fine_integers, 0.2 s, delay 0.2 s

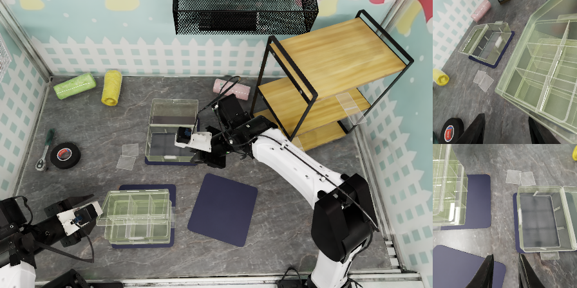R 343 19 146, 6 66 -75, 100 -4 4, 27. L 199 270 148, 63 -54 -56, -78 -44 -45, 50. Camera -5 -3 863, 47 -5 -88, -2 -100 4
34322,1921,14606,-18410,-17998,-7357,2709,19852,26984,14808,21819,-16207,14417,4981

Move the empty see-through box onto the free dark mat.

36044,3182,13394,-18652,-18277,-6700,2748,19795,27752,15161,21724,-16469,14524,4986
